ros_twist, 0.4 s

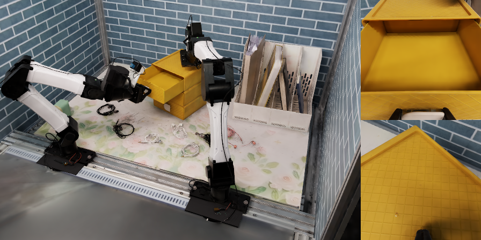R 475 -20 236, 64 39 -66, 52 -86 0, 0. L 264 95 193, 88 -30 -36, -33 -94 -1, 36. Camera -777 -466 919, 75 29 -60, 36 -93 0

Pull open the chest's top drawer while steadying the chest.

right_twist: {linear: {x: 0.001, y: 0.000, z: 0.000}, angular: {x: 0.01, y: -0.01, z: 0.00}}
right_gripper: {position: 0.000}
left_twist: {linear: {x: -0.066, y: 0.018, z: 0.002}, angular: {x: 0.00, y: 0.00, z: 0.00}}
left_gripper: {position: 0.000}
